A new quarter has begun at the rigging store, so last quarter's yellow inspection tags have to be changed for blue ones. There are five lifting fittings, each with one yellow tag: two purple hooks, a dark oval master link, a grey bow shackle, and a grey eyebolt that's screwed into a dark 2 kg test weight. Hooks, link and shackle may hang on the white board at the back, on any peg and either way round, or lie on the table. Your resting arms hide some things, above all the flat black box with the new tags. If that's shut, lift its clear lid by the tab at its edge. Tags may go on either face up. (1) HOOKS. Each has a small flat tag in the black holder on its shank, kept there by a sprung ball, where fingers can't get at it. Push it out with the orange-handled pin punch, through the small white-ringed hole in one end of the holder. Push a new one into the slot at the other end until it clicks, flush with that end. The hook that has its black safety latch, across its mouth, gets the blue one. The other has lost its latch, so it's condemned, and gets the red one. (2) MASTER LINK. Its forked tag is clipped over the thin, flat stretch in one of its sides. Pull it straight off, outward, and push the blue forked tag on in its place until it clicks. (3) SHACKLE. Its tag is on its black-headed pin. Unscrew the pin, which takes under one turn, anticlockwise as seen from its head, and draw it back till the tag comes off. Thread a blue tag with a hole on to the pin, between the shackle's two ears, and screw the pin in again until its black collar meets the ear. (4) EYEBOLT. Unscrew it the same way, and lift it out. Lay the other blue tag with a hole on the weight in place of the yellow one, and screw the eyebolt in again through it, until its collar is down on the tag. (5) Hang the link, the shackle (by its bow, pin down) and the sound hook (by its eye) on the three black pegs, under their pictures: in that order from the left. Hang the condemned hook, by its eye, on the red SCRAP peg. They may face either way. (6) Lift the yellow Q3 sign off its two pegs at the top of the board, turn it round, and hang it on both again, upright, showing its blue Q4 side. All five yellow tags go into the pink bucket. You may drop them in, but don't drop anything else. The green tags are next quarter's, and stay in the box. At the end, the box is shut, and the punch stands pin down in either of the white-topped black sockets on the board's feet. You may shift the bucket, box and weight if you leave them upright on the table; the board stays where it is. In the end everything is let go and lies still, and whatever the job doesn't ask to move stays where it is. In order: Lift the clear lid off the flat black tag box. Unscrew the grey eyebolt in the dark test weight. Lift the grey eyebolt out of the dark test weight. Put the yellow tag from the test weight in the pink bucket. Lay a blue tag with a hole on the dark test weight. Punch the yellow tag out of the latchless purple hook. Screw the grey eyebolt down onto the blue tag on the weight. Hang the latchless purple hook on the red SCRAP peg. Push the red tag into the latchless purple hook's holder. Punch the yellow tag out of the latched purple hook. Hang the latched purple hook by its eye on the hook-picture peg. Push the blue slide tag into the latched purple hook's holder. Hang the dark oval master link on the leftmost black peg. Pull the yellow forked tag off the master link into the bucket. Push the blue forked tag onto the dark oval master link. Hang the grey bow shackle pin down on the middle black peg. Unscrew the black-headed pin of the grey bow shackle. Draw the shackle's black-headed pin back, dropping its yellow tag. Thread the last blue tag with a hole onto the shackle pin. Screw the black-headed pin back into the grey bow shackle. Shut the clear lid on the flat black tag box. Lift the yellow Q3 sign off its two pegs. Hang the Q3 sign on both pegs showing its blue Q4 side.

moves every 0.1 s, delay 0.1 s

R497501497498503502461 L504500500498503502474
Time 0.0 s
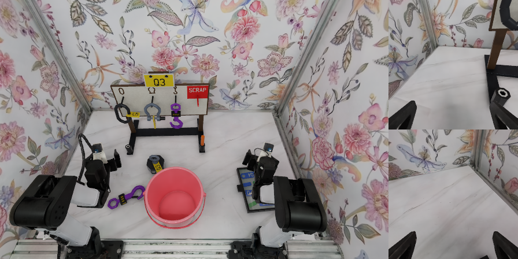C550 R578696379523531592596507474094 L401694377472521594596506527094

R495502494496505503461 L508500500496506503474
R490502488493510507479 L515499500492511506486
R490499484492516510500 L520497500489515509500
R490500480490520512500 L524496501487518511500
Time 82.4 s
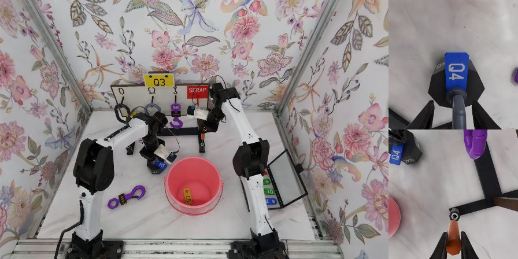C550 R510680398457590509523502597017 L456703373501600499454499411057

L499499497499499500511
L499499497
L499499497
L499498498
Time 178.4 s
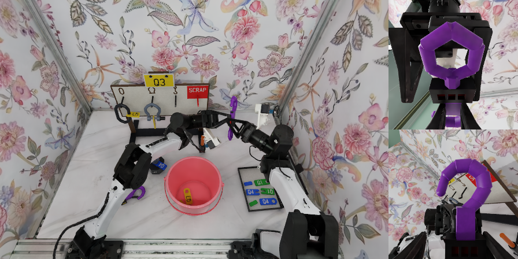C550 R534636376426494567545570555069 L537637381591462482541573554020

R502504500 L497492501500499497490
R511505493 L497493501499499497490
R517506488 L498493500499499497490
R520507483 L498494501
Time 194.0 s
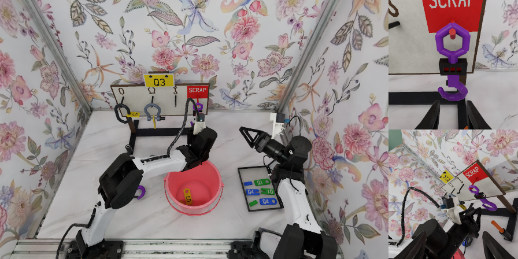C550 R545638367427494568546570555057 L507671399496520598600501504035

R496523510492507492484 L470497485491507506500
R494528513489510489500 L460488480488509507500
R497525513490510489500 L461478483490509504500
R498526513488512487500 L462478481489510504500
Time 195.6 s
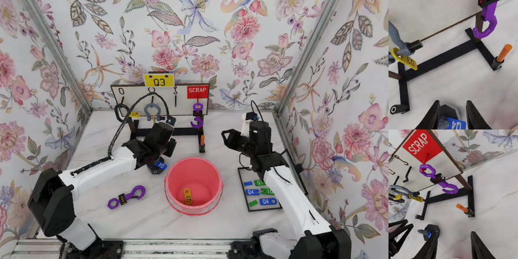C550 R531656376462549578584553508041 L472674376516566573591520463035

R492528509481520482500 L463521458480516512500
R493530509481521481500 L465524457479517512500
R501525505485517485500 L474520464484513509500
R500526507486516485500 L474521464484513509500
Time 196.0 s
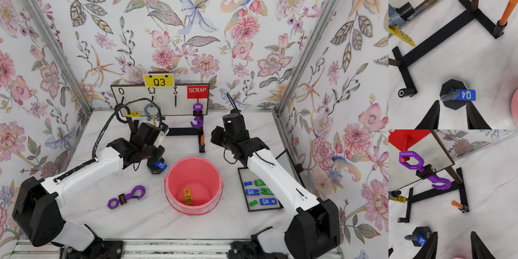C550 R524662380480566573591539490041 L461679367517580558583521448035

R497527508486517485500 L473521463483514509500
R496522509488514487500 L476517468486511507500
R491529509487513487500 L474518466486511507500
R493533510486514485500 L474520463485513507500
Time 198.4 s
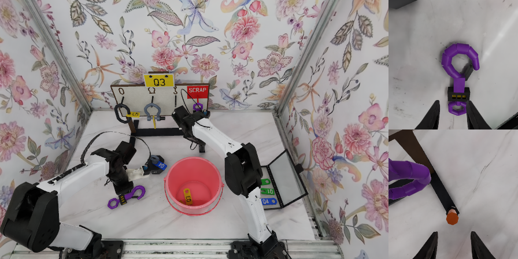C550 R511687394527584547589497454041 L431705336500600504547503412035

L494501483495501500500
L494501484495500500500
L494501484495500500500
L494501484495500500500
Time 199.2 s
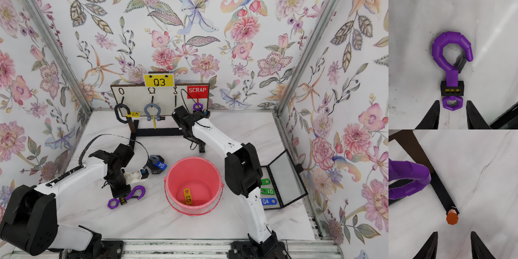C550 R511687394527584547589497454041 L429705332500600500546500411035

hold
hold
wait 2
R502505504 L502508503
R504511507 L504516504
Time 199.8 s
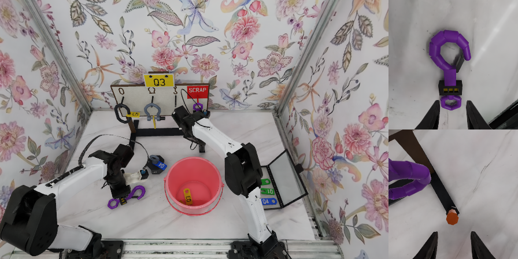C550 R511687394527584548589498454041 L429705332500600499546499411035

R506521511 L505523506
R508532513 L507526508501500499500
R510535513497500499500 L507519509
R510534513497500499500 L506511509503500499500
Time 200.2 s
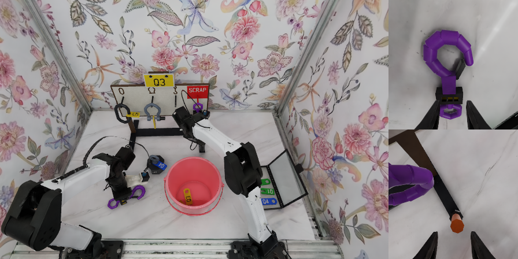C550 R511692398527583549588499453041 L429712332500600498546498411035

R507526509 L505507508
R505519505 L504508505
R503514502 L503513503
R504513500497499500500 L503516502
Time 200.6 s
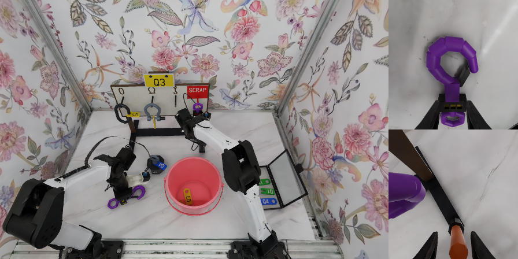C550 R512696401527583550588500453041 L430713333501600500546500411035

R504513498496499499500 L503518503
R505513498496499499500 L503517503
R505513497496499499460 L504513505
R505513497496499499460 L504510505
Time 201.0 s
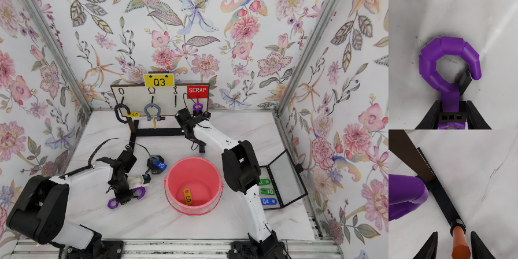C550 R512696401527583549588499453019 L429717333500600499546499411035

R504511498496499499481 L504507504
R500511499497499501484 L503506503
R500511498497499501484 L502505501
R500511498497499501484 L502505501
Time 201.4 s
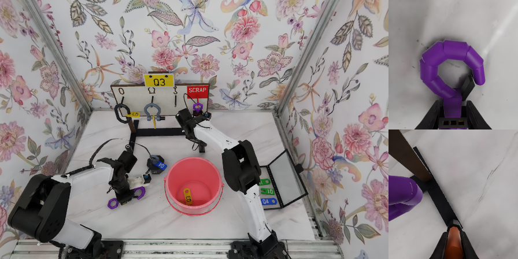C550 R513696401528582549588498453017 L430718334501600501546500411035

R500511498497499501490 L502505501499500500465
R500511499497499501490 L502504501499500500465
R500511498497500501490 L502502500500500500482
R500510499 L502502500500500500482
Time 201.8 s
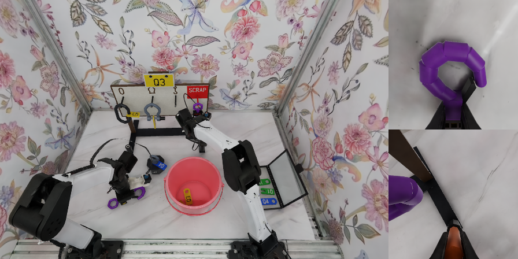C550 R513696401528582549589498454017 L430718334501600500546500411020

R500510499 L502502501500500500482
R500505498497500501490 L502502501
R500499498497500501490 L502502501
R500488498497500501490 L502502500
R500477498 L502502500
R500466498 L502502500
R501458498 L501502500
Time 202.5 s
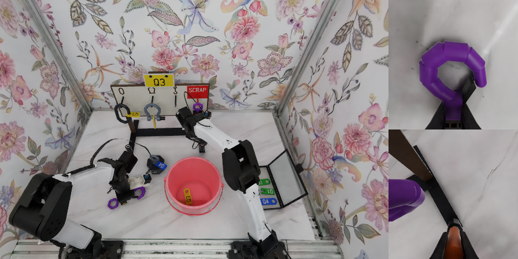C550 R513693401527584547589497454017 L430718334500600500547500411020

R501462498 L500500500500503500490
R501470497 L498497500500505500490
R501482497 L495496500500511500490
R501490497 L493494500500518500490
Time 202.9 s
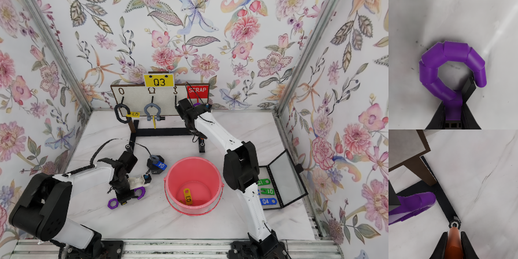C550 R513683401527584547589498454017 L430718333501600500544500410020

R501493497 L490494500500523500490
R501494497 L487494501501524501490
R501493498 L487496500501522501490
R501492498 L489497499501520501490
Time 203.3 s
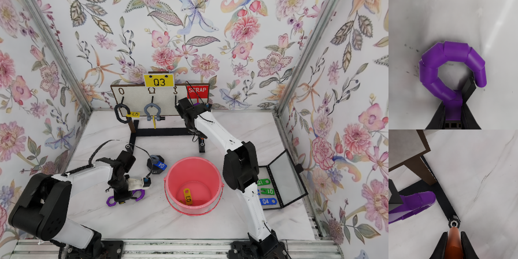C550 R513684401527584546589497454017 L428718334501600499525499403020

R500493499 L491499499501514501490
R500495499 L493500499501509501490
R500497499 L494500500501505501490
L494500500501503501490
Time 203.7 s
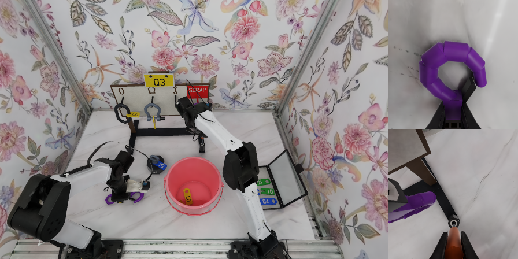C550 R513682401527584547589497454017 L427718334501600499515499401020

L494500500
L495500500
L495500500501502500518
L495500500501501500518
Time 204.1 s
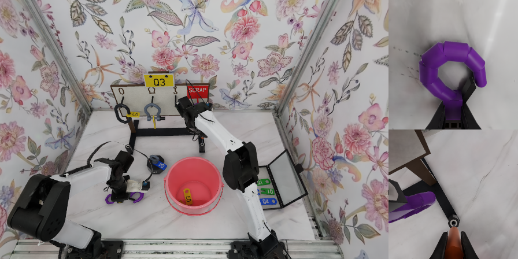C550 R513682401527584546589497454017 L427718334501600499515499401021

L495500500501501500515
L496497501
L498496502
L498497501
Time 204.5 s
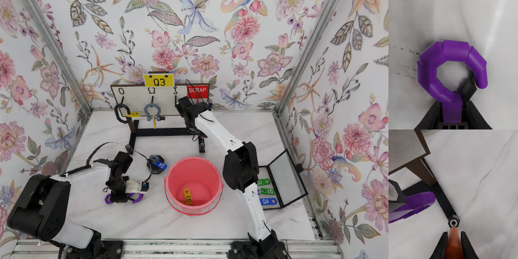C550 R513682401527584546589497454017 L426719333501600499514499401036

L499497500
L499498500
hold
hold
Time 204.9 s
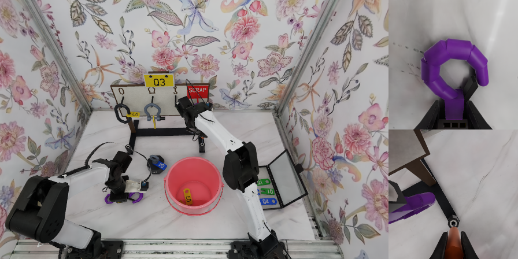C550 R513682401527584547588497454017 L426718334502600500514500401036

hold
hold
L500491500
L500483500
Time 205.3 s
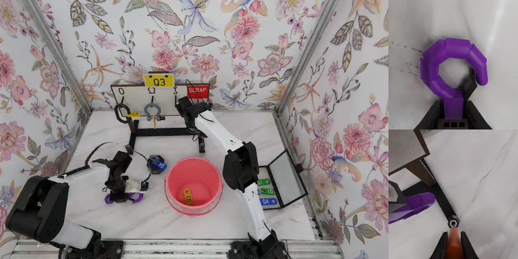C550 R514682401527584547588497453017 L426718333501600500514500401036

L500478501
L501482503
L500485501
L500488500
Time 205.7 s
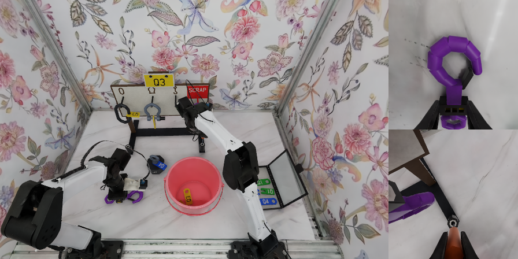C550 R514682401528584546588497454017 L426713333501600500514500401036

L500486501
L501486503
L501486503
L501487503
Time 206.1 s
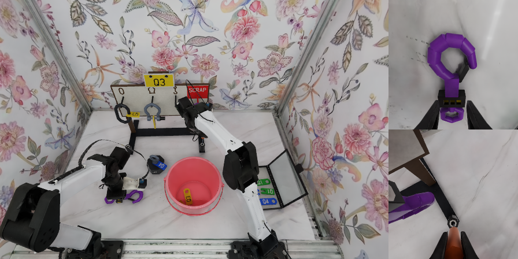C550 R514682401528584546588497454017 L425710333501600499514499401036

L501488503
L501490504
L501493503
L502495504
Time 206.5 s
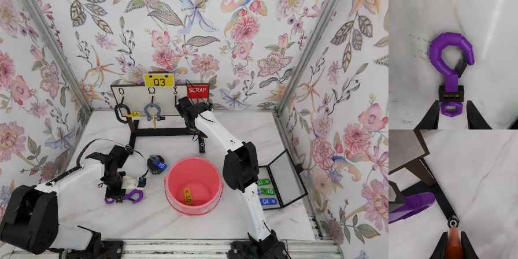C550 R514682401527584547588497453017 L425708333501600499514499401036

L502496504
L502496505
L502496505
L502497505
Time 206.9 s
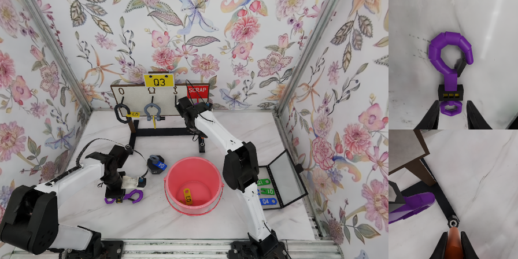C550 R514682401527584547588497453017 L425707333501600499514499401036

L501498503
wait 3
L501500500500496500500
L501500500500492500500
L500500500500484500500
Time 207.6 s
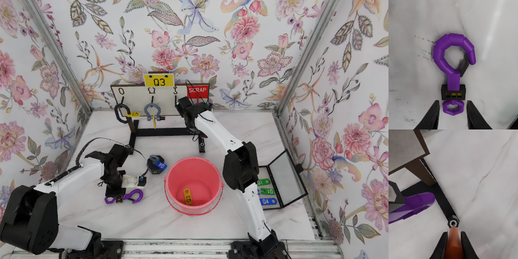C550 R514682401527584547588497453017 L426707333501600500516500401036

L500500500500478500500
L500499500499474500500
L501499500499471500500
L501500500499470500500
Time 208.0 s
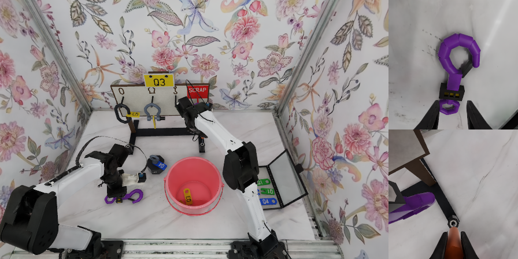C550 R514682401527584547588497453017 L426707334501600500536500407036

L500501499499469500500
L500502499499469500500
L500501499499469500500
L500501499499469500500
